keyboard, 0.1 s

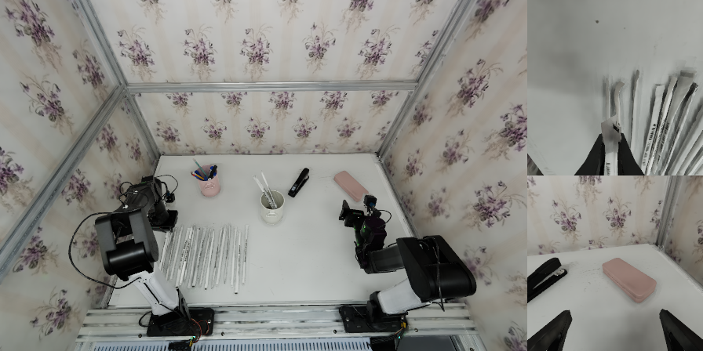R 356 759 497, 12 17 98, 99 4 -12, 84. L -362 821 422, 1 100 -1, 100 -1 1, 10. Camera 877, 0 76 65, 100 0 0

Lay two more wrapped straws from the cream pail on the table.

L> f6 w1 x3
